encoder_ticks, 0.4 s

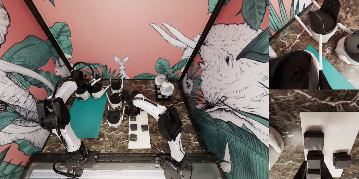R joints 48 120 103 -73 0 43, 270 -9 90, -1 -1 -100, 7 -100 1, 25. L joints 11 109 90 -42 29 47, 470 308 149, 50 -41 -76, -68 -73 -5, 16. Camera -56 -34 795, 64 3 -77, 6 -100 1
2592,3409,3218,1213,2045,2535,25,2173,3288,3071,1567,2378,2584,16

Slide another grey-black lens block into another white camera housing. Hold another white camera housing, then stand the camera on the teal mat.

2592,3409,3218,1212,2045,2535,24,2173,3304,3051,1555,2402,2598,0
